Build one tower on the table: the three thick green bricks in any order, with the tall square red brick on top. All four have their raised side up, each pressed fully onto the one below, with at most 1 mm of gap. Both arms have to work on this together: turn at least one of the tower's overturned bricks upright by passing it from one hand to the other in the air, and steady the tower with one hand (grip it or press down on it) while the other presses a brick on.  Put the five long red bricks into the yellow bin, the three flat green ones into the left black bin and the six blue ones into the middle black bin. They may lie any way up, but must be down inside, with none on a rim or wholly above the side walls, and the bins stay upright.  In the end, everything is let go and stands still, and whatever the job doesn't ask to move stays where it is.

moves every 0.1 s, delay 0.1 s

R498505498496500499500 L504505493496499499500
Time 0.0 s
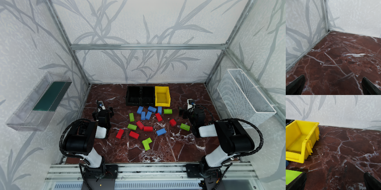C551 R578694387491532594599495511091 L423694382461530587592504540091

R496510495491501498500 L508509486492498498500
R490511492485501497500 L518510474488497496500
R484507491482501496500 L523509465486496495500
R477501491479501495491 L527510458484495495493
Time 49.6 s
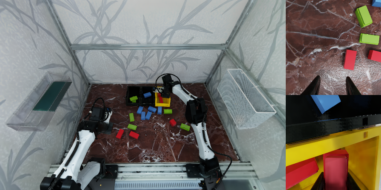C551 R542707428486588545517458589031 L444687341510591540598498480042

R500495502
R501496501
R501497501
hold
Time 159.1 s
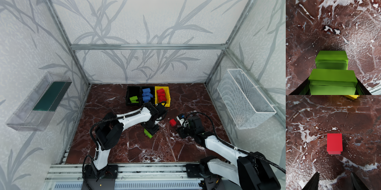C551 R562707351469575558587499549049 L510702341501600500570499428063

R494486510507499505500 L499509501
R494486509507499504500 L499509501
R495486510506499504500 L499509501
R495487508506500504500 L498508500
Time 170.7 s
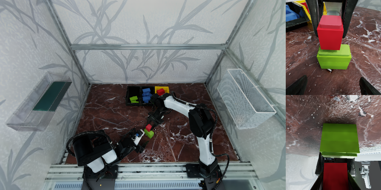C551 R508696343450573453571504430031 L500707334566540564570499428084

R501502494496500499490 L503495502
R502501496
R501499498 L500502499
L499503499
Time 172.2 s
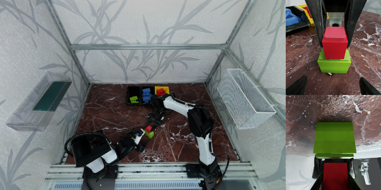C551 R509696341451571450571500430031 L502706335566539565570499429084

L521507518499501501500
L518507517
L514507513
L506509507
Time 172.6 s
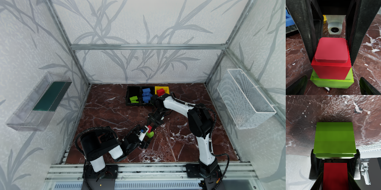C551 R509696341451571450571500430031 L508707340565539565571499430084

L503508505
L502504503
L503501502
L502500502
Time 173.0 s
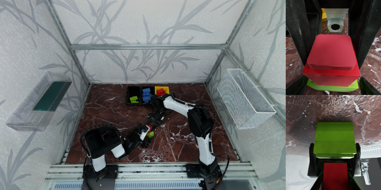C551 R508696341451571451571500430031 L508709341564541565571499430084

L502500501
L502501501
L502501501
hold
hold
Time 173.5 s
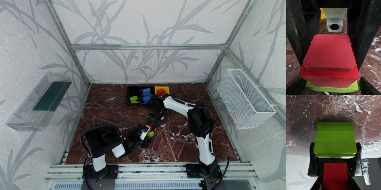C551 R508696342451571451571501430031 L509709342565541564571499429084

hold
hold
hold
hold
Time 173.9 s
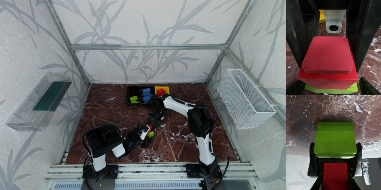C551 R508696342451571451571501430031 L509709342566540564570499429084

hold
L499500500499499500485
L499500500499499500484
L499500500499500500490
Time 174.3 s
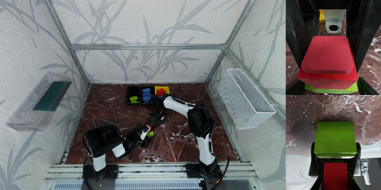C551 R508696342451571451571501430031 L509709342566540564570499429070

hold
hold
hold
L500500500500500500482
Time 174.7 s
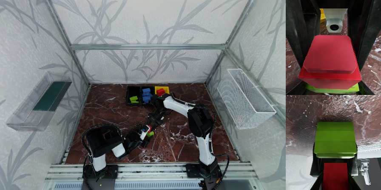C551 R508696342451571451571501430031 L509709342565541564570499429067

L501499500500500500482
R500502500 L501499500500500500488
R501504500 L500500500500500500489
R501504500 L500500500500500499489
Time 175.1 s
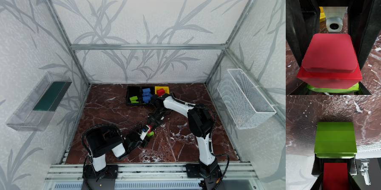C551 R508696342451571451571501430031 L509709342565541564570499429063

R501504499
R501504499
R501504499
R501503499
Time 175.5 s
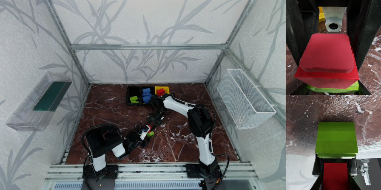C551 R508696342450572451571501430031 L509709342565541564570499429063

R501503499
R501503498
R502503498
R502503498
R501501499 L499502499
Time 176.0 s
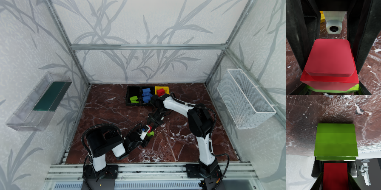C551 R509697341451571451571501430031 L509709342566540564570499429063

L499502499
L499502499
L499502499
hold
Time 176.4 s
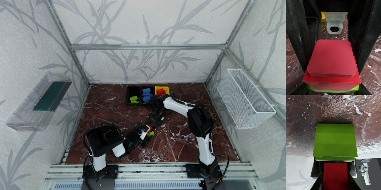C551 R509698341451571451571501430031 L509709342566540564570499429063

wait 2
R500501500
R500502500499499500490
R500503500
R500504500499499499490
R500504500
R500504500
R500504500
R500504500
R500504500
R500503500
hold
